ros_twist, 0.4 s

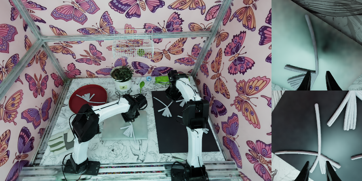R 470 -230 80, 9 -3 -100, -62 -78 -4, 27. L 301 57 65, 15 11 -98, 57 -82 0, 27. Camera -102 -29 881, 62 6 -78, 8 -100 -2

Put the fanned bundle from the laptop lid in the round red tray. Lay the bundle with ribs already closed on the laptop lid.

right_twist: {linear: {x: -0.002, y: 0.000, z: -0.002}, angular: {x: -0.01, y: 0.01, z: 0.00}}
right_gripper: {position: 0.028}
left_twist: {linear: {x: 0.002, y: -0.001, z: 0.001}, angular: {x: 0.00, y: 0.00, z: 0.00}}
left_gripper: {position: 0.028}
